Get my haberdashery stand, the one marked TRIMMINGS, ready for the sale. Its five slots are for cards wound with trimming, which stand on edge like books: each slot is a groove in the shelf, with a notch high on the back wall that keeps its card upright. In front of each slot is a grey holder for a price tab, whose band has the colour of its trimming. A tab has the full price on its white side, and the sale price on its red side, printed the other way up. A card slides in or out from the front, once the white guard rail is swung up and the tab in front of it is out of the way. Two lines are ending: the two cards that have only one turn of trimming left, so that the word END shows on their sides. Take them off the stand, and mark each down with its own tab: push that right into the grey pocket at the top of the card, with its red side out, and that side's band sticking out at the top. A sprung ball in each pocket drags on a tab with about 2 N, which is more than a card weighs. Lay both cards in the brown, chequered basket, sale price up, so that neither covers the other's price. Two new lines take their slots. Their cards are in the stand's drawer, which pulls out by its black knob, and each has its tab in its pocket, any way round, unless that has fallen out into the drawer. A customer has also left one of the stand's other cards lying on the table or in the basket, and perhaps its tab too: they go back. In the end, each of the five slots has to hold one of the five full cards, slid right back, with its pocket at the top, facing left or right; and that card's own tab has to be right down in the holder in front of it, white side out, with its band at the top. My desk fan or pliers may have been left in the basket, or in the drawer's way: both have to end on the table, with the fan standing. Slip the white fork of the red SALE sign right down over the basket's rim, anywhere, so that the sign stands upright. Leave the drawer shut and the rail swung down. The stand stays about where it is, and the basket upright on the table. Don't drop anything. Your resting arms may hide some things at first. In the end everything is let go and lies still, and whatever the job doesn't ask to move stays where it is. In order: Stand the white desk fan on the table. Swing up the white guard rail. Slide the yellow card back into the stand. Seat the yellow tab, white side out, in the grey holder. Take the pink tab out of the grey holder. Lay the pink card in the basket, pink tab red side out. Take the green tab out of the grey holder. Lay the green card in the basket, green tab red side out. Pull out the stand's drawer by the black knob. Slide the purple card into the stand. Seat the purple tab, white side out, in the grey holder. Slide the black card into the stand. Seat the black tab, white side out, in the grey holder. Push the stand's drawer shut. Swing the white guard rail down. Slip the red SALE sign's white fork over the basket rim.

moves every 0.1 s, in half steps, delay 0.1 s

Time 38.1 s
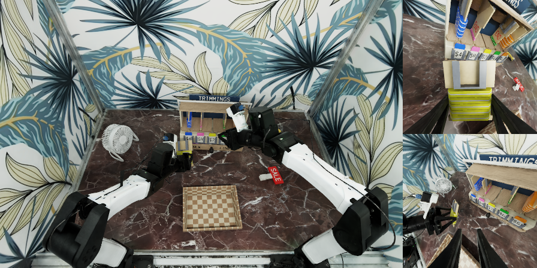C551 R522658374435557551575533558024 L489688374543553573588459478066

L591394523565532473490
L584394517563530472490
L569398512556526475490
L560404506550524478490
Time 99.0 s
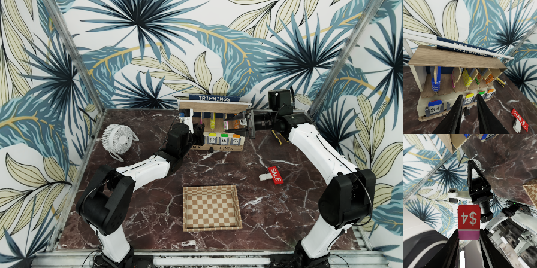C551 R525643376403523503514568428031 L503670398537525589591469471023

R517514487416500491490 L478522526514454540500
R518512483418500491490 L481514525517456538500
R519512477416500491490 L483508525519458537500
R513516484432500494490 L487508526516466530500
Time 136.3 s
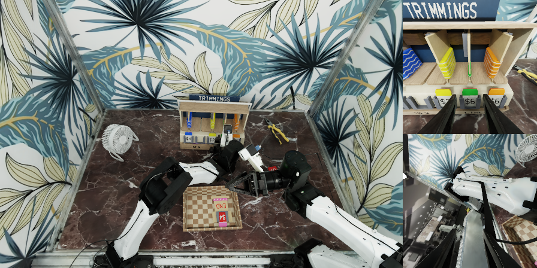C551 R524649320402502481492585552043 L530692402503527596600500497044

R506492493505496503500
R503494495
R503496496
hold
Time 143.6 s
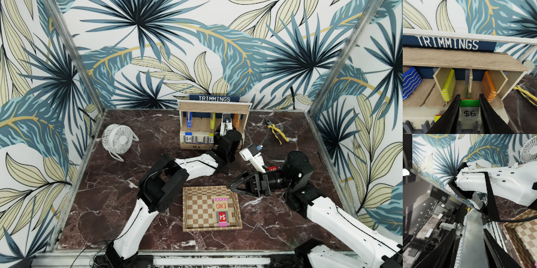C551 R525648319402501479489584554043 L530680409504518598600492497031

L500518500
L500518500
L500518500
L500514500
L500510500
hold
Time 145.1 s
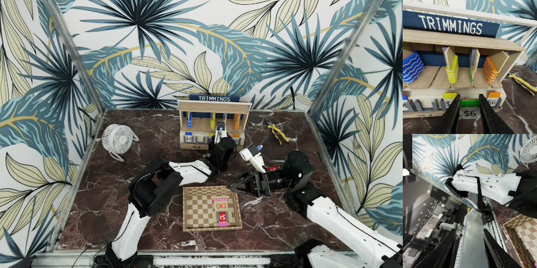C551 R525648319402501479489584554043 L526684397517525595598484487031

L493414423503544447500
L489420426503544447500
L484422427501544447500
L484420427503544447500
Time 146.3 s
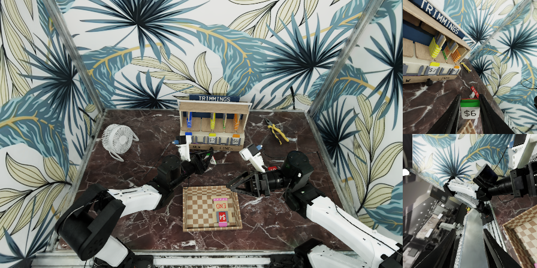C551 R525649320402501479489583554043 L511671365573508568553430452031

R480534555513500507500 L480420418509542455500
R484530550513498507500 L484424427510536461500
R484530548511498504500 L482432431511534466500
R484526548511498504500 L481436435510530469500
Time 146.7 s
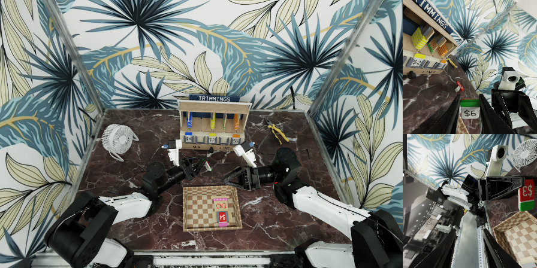C551 R521659330402501481490583554043 L507665355584494554528420448031

R482522547511498504500 L478444440510526471500
R486508540513498507500 L484448450511522478500
R483498531513498507500 L487456463512514482500
R481492525511498506500 L488466471511510488500
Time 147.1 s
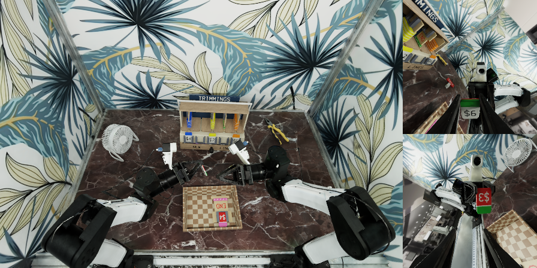C551 R519665336402501481491584553043 L504663351587487547516417447031

R477494522507500504500 L488474477510506490500
R478496520 L488478481507504493500
R478496516 L491480484507502493500
R481492514 L493480486507502495500
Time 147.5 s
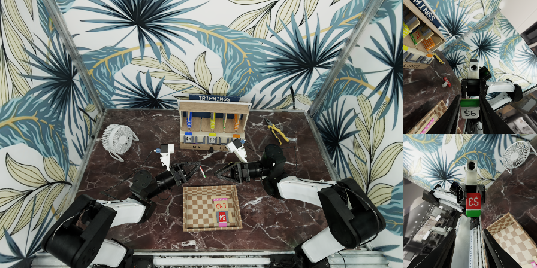C551 R517668339402501481491584553043 L502663349588485545513416448031

R480490508504500503500 L495478487509502494500
R479488504 L494476489511502496500
R476488499504498503500 L496478489511502496500
R476488499 L496480489511500496500
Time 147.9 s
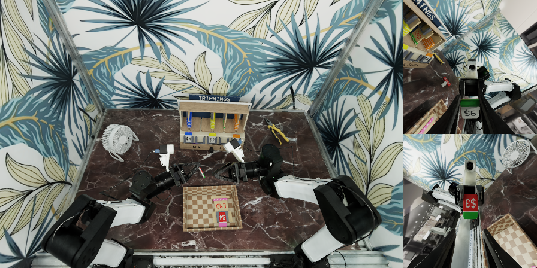C551 R516668339402501480490584553043 L502663348588484545512416448031

R481486502 L496480489511500496500
R487486505 L498482491509500498500
R488486508 L499484494507500497500
R490486508 L499488496
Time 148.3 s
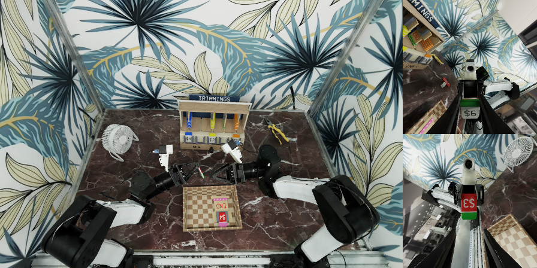C551 R514669339402501480490584553043 L502662348588482545511417446031

R490486508 L500494498
R491484506
R491488504
R496492501
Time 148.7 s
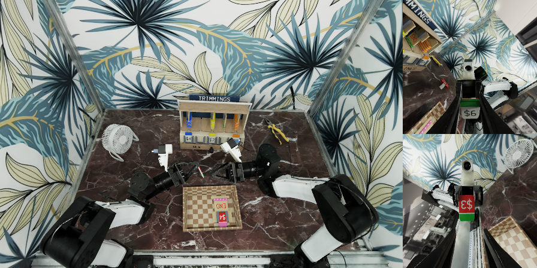C551 R513668339402501480490584554043 L501660347588481544510418444031

hold
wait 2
R495500503
R489498504500504500500
R479498502502506500500
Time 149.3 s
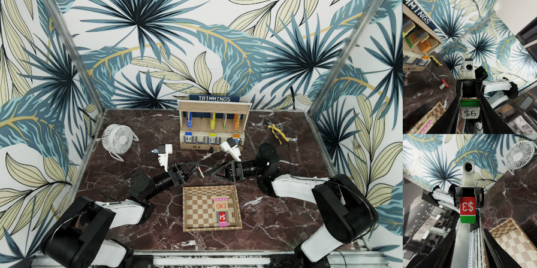C551 R512667340402500480489583555043 L501660347588481544510418444031

R474498499502506500500
R480498500
R484500501
R485502501502504500500
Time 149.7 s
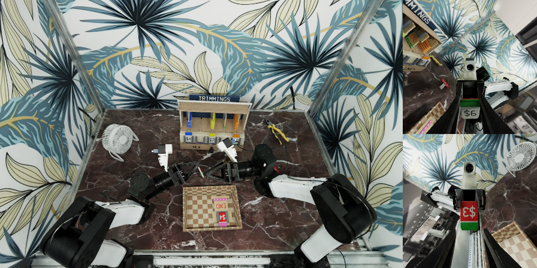C551 R509666339402500482490583555043 L501660347588481544510418444031

R482504498
R484504499
R486500497
R489498494504500501500
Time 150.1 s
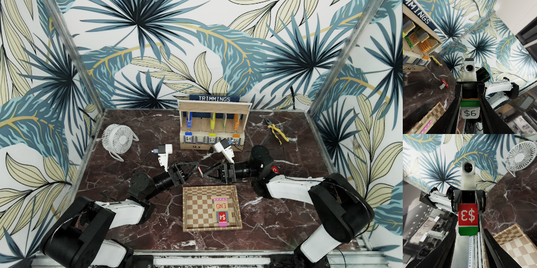C551 R506667338402500482490583555043 L501660347588481544510418444031

R491498494
R495500497
hold
hold
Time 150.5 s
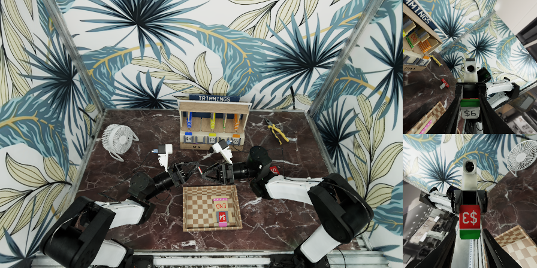C551 R505666338402500482490583555043 L501660347588481544510418444031

hold
R500500500504500501480
R500500500504500501480
R500500500502500500489
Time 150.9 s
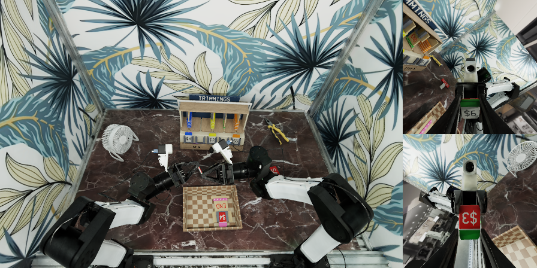C551 R505666338402500482490582556033 L501660347588481544510418444031

R500500500502500500493
R500500500502500500493
R500500500502500500493
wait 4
L500500500500500500514
L500500500498500500514
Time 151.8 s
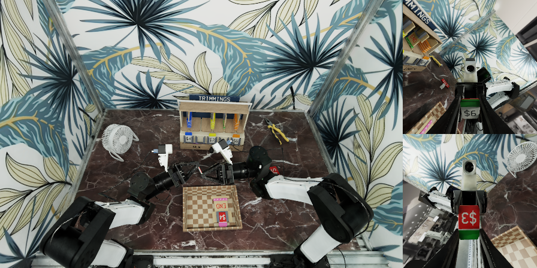C551 R505666338402500483490582556031 L502660347588481544511418444033

L500500500500500500509
hold
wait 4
R512508502495498495490 L489500494
R521516506491498492490 L478504489
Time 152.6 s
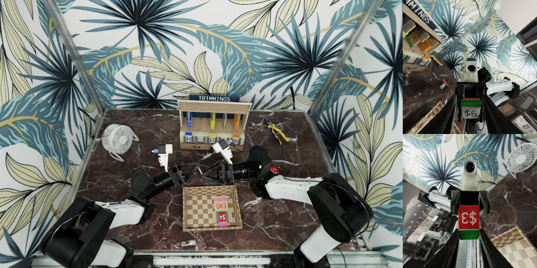C551 R505667338402500483490581557031 L502660347588481544511418444043

R534522503498504481490 L480504488
R544524495504508472490 L486504491
R550520474508510461490 L498512512502492511500
R554520458510512453490 L501526533501480523500
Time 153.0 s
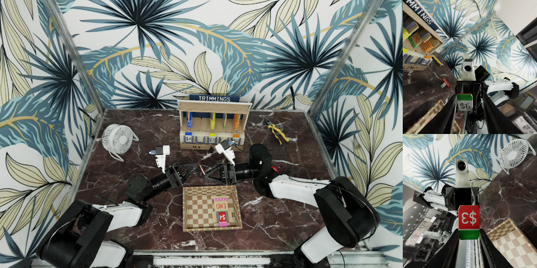C551 R508669338401508485498583556031 L499661346587482545511418444043

R557534450505514444490 L513530554503470533500
R560550445498516438490 L526528571508464540500
R561560441495516436490 L533528578509462545500
R564558438495516434490 L530536582508458549500
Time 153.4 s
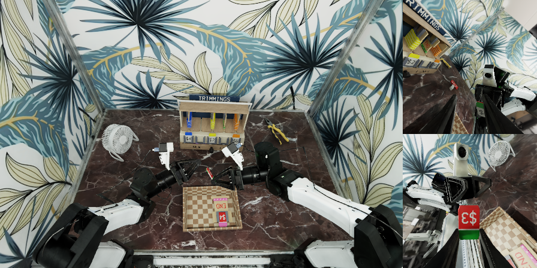C551 R516669332406533495524575561031 L503662353583492555529423443043

R565552442497518434490 L529546586506456550479
R568542449499522436490 L527550587506454552479
R568536455498526438490 L525548587506454552488
R571532462498530440490 L522542584508454553500
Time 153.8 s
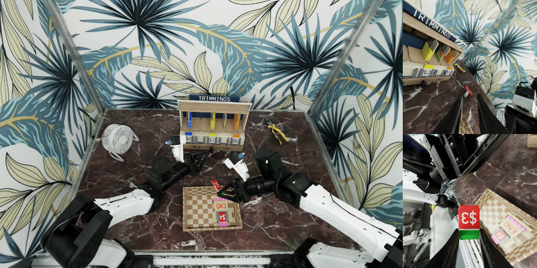C551 R521672324417556502546566560031 L510665363574504567552432447023

R571530462500532441490 L522538584508454551500
R574528460501532443490 L520536582510454551500
R574526458501530443490 L518536581510454551500
R577522461503530444490 L518534579510456553500
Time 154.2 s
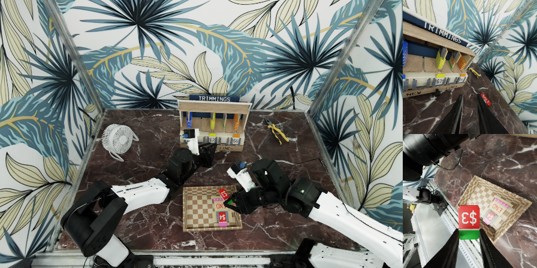C551 R527674317435575512567549556031 L516669375558515580574448456023

R577520463503530444490 L517532577508456551500
R579520461503532444490 L517530575508456551500
R579520461503532444490 L518532573508456553500
R581520462505532444490 L518534571508456553500
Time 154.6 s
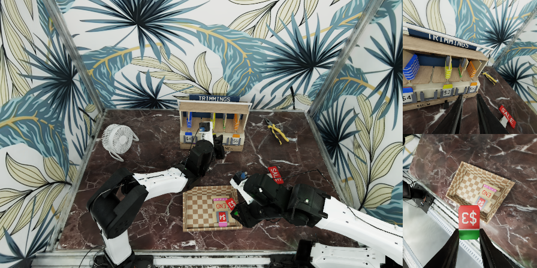C551 R532675309455587518580530552031 L522671386538521590589467470023

R579520461505530444490 L514534570508456553500
R575516464507528448490 L511532564506456550500
R563512480506524460490 L501528545504464540500
R551508490506516471490 L499526536502474531500
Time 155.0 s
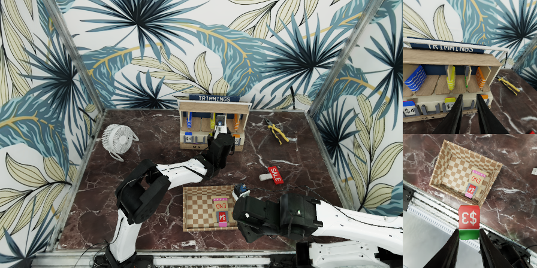C551 R537677301478595523588510546031 L528673397517521596598487486022

R540504494504510478490 L500524531501480525500
R530500492504504482490 L505520534502484519500
R524502493501502484490 L508522530501488516500
R526502495503502486490 L505526524499490516500
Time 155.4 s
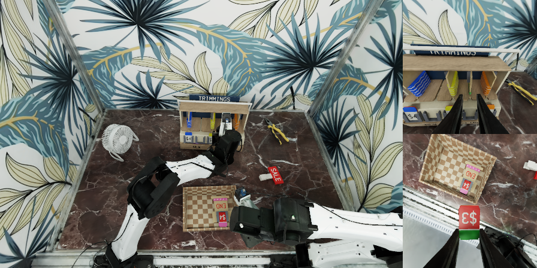C551 R539678299485596524590503543031 L529673402507519598600495494022

R525502499502504488490 L504524521498494512500
R526500501502504490490 L500522520498494508500
R528500504502504490490 L499522522497496505500
R526500503502502490490 L501522523497498505500
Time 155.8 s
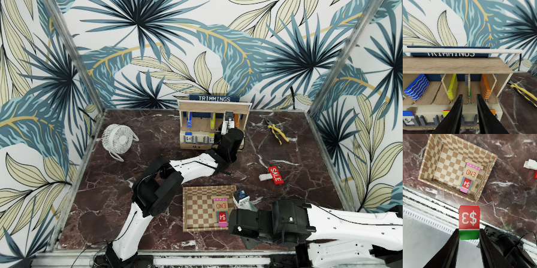C551 R539678298486596524590502543031 L531673405505519598600497496022

R526500503502502490490 L502524521
R522500504502502490490 L498524518497498505500
R516498503503502495490 L497526514497498505500
R510498502 L498526512497498505500
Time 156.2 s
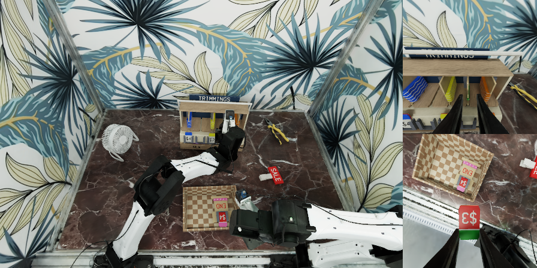C551 R541678298490596525590499543031 L531673406504518598600497496022

R506498501 L498524512497500505500
L498524512497500505500
L498522510
L499512506
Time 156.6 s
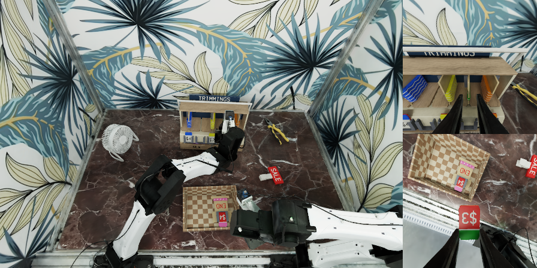C551 R542678299492596526591497542031 L531675407504519598600498497022

hold
L502496498
L502496498
hold
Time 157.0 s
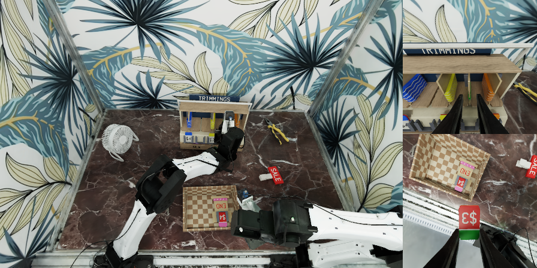C551 R542678299491596526591497542031 L531677408504520598600499497022

hold
L502500502
L503500507
L503502515500502500500
L501508523
L498514520
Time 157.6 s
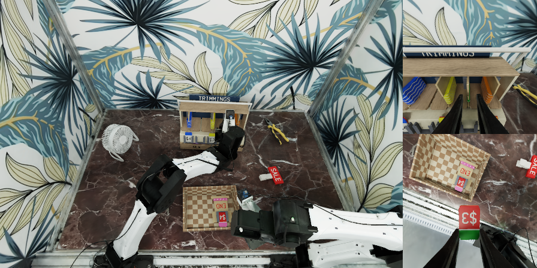C551 R542678299491596526591497542031 L532675409504519598600498496022

L496516520
L499514516
L500510518498502502500
L499510514
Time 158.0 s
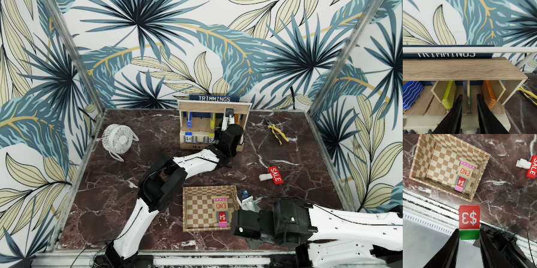C551 R542678299491596526591497542031 L531676412504519598600499496022

L495510513
L495512513
L496510509
L496510507
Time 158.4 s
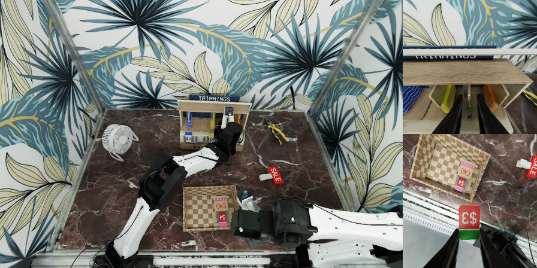C551 R542678299491596526591498542031 L531676414505520598600499495022

L497510504
L500508502
L500508502
L500508502
L498508502
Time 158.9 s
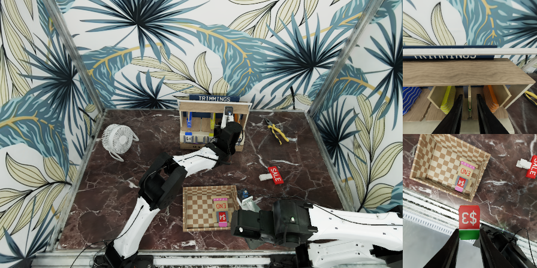C551 R542678299491596526591498542031 L531677414505520598600499495022

L498504502
hold
hold
hold
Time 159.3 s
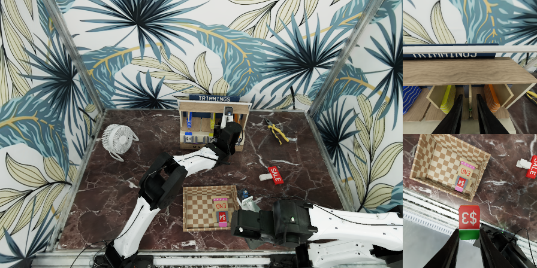C551 R542678299491596526591498542031 L530678414505520598600499495022

hold
L500500500500500498495
L500502500500500498495
L500500500500500498495
L500500500500500498495
L500500500500500498495
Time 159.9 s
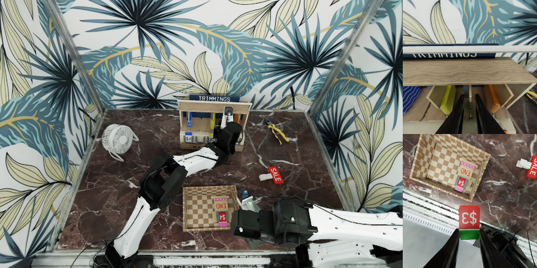C551 R542678299491596526591498542031 L531678414505520598600499495016

L500500500500500500495
L500500500500500500495
L500500500500500500495
L500500500500500500495
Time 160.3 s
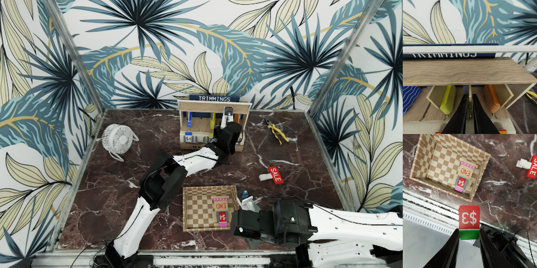C551 R542678299491596526591498542031 L531678414505520598600499495007

L500500500500500500495
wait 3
L500500500500500500508
hold
L499498496
L497498493502498498500
L497496483
L497494473
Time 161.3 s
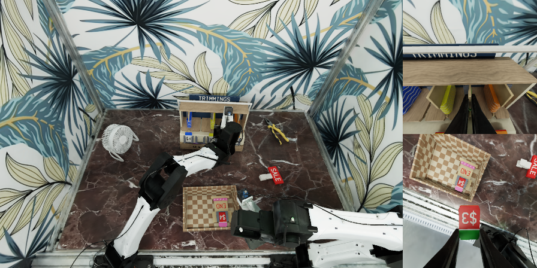C551 R542678299491596526591497542031 L531678414505520598600499495004

L497494456
L493494445500498500500
L492496431
L492496421495492503500
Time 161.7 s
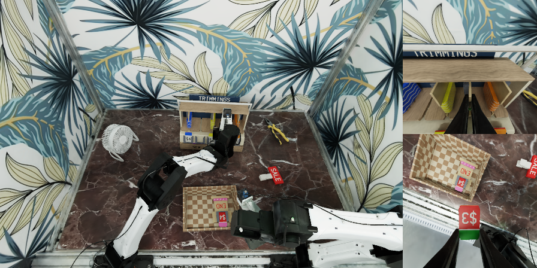C551 R542678299491596526591497542031 L530677412507517598600497494004

L496496422495494503500
L493496433495496503500
L493496443
L493496454
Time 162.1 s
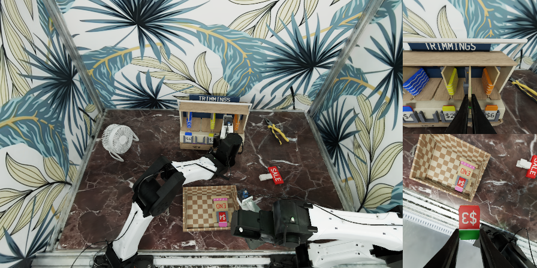C551 R542678299491596526591497542031 L530678401505519598600498495004

L494496458
L495494462
L495494462
L497494467
